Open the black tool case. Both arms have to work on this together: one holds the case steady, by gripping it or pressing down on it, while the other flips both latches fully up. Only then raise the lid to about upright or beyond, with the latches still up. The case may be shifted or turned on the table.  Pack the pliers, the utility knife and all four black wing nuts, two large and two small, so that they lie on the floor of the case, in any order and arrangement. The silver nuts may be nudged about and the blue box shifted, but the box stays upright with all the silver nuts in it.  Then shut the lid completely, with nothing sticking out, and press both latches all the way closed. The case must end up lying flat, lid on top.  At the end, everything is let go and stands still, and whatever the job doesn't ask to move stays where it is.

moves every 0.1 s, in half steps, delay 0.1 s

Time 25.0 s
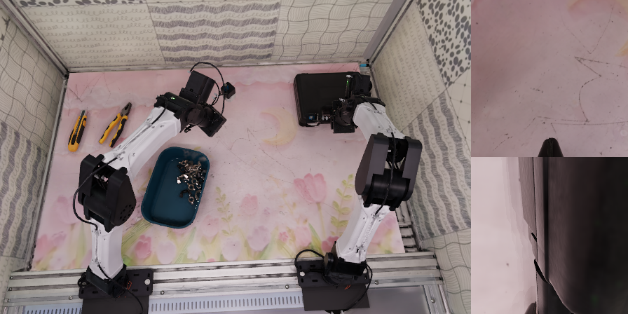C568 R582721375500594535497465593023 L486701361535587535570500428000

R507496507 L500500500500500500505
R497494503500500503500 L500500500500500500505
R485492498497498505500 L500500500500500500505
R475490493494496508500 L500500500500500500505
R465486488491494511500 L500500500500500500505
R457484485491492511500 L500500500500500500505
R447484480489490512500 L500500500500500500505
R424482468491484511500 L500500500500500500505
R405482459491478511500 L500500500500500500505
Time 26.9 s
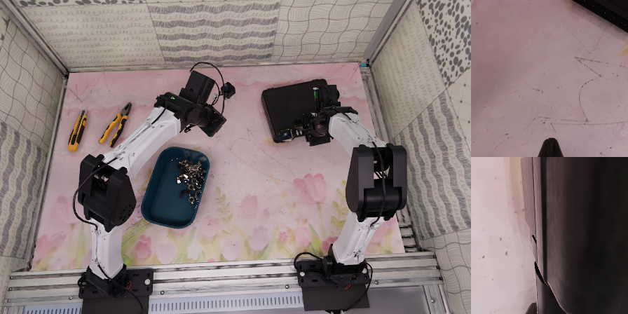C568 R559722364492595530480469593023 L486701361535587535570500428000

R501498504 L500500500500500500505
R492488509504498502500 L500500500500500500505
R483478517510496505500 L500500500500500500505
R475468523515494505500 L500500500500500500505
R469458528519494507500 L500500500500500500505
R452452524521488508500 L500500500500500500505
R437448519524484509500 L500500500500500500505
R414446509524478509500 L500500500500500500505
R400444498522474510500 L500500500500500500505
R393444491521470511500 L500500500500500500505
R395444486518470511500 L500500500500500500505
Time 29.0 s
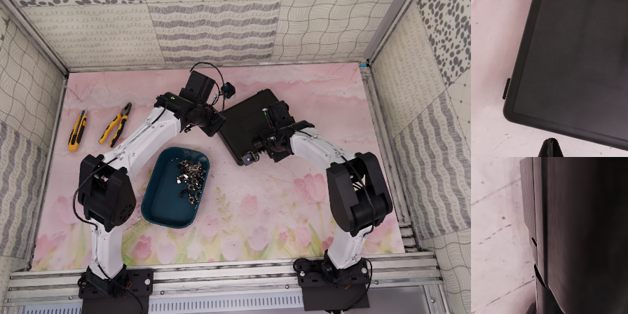C568 R522722349481594527450467580023 L486701361535587535570500428000

R445454495512486511500 L500500500500500500505
R469464501509492508500 L500500500500500500505
R486474502507496505500 L500500500500500500505
R494484500505498503500 L500500500500500500505
R500494494503498500500 L500500500500500500505
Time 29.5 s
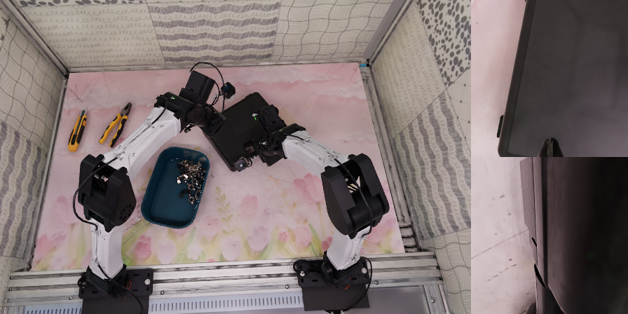C568 R518722347479594526447467578023 L486701361535587535570500428000

R506504489499500499500 L500500500500500500505
R506504489 L500500500500500500505
R506504489 L500500500500500500505
R506504489499500499514 L500500500500500500505
R506504489499500499512 L500500500500500500505
R505500490499500499507 L500500500500500500505
R501492499 L500500500500500500505
R502492496 L500500500500500500505
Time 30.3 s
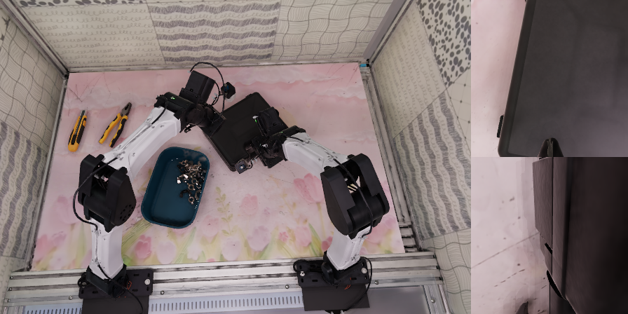C568 R519724346480595526447467578035 L486701361535587535570500428000

R503492497 L500500500500500500505
R501474499 L500500500500500500505
R501456499 L500500500500500500505
R500434500 L500500500500500500505
R500414500 L500500500500500500505
R500400503 L500500500500500500505
R498394504 L500500500500500500505
R498420504 L500500500500500500505
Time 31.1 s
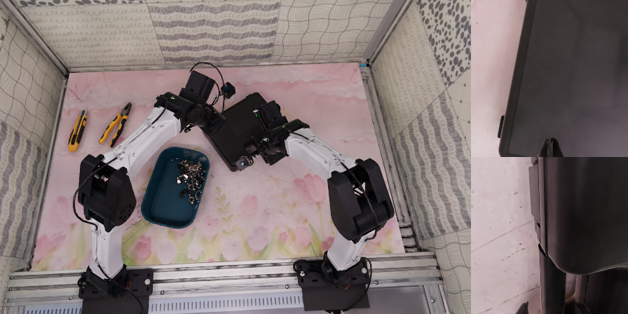C568 R519713345481595524447469579035 L486701361535587535570500428000

R498448504 L500500500500500500505
R499470501 L500500500500500500505
R498476504 L500500500500500500505
R497474508506500500500 L500500500500500500505
R494472511507500502500 L500500500500500500505
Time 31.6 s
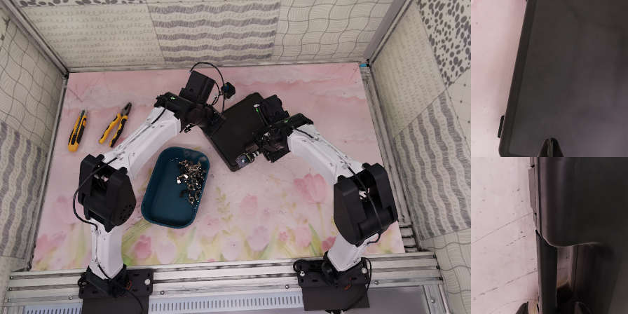C568 R520710344481596522447471579035 L486701361535587535570500428000

R495474512508500503500 L500500500500500500505
R495480510507500502500 L500500500500500500505
R498486507 L500500500500500500505
R498492507 L500500500500500500505
R500498503 L500500500500500500505
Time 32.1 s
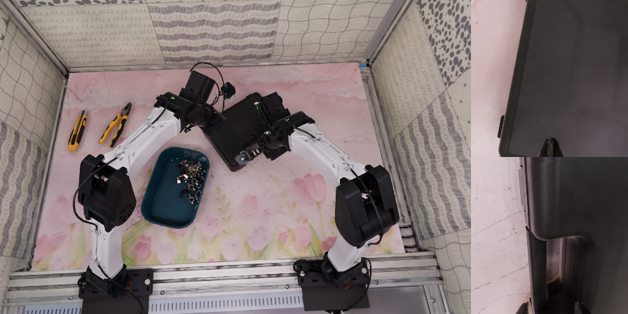C568 R519707345480595525447468579035 L486701361535587535570500428000

L500500500500500500505
L500500500500500500505
L500500500500500500505
R494498490514500509506 L502516506
R484496479526500517506 L504532510500498500500
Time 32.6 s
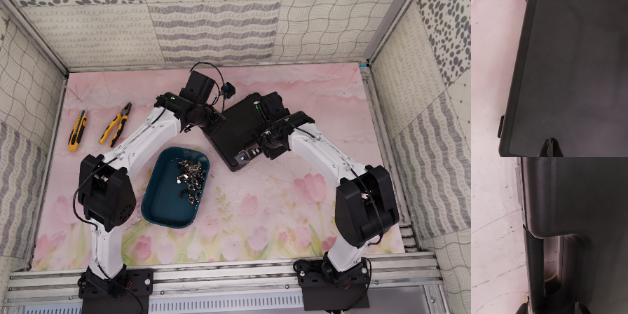C568 R519706346480594526447467578037 L486701361535587535570500428000

R476494470537500526511 L504548510
R469488480542502532508 L504556510
R464484492546504537513 L505542512
R462480499547506538509 L506524516507498496500
R460476498550506538512 L505514514507498496500
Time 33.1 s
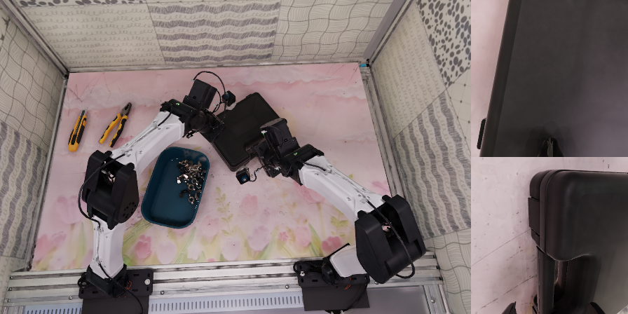C568 R516707336466583545452444567056 L486710361534588533570499428000

R462472499550506538508 L500524506501498501500
R463468501547506538513 L491536492494498505500
R468466507543506537509 L485544484490498509500
R473464508540508534505 L481552479485498510500
R481468512529508527500 L480552478484498512500
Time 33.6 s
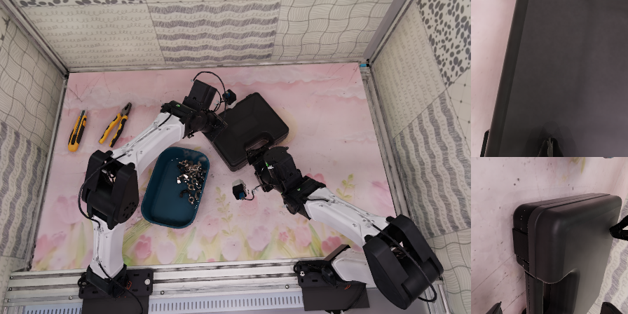C568 R511706331454563562462423551072 L487710362536586535570500428000

R485468510527506524508 L477556475482498513500
R488470511523506523508 L476562470481498514500
R489476502521504521500 L474566467479498516500
R487480498520504520500 L471570464478496517500
R489480496521504521500 L470576463476496518500
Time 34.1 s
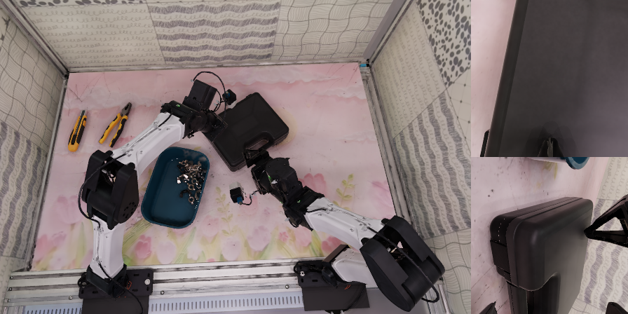C568 R508704330449551569470414541080 L487710362536586535570500428000

R492482499520506520500 L467578460473496518500
R496484504515506516500 L470578460473496518500
R497486508509506513500 L470578460473496518500
R499494508505504509500 L468576461475496520500
R501502504502504506500 L468576461475496520500
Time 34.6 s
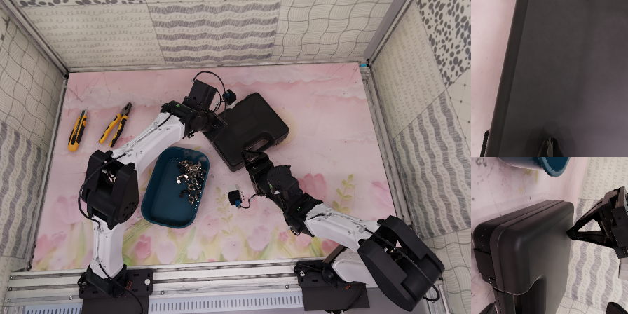C568 R507701330446543573475409535080 L487710362536586535570500428000

R503506503500504506500 L470576463476498518500
R501508501 L471576461475498517500
R501506501 L471576461475498517500
L471576461475496517500
L470576463475496520500
